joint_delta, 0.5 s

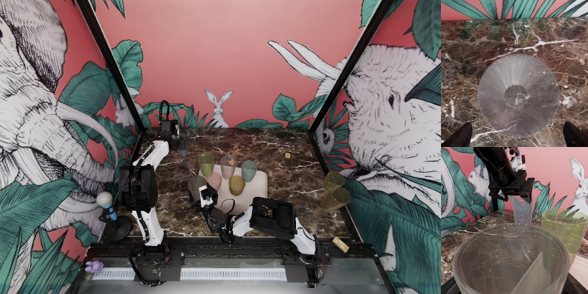R joints 77 127 57 75 49 -1, 239 154 132, 89 45 4, 45 -89 -5, 79. L joints -2 107 83 -25 -1 0, 504 284 144, 65 -3 -76, -3 -100 1, 89. Camera -127 64 882, 63 -1 -77, 0 -100 1

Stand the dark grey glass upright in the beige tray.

R502527483540507491511 L498603551565502504501
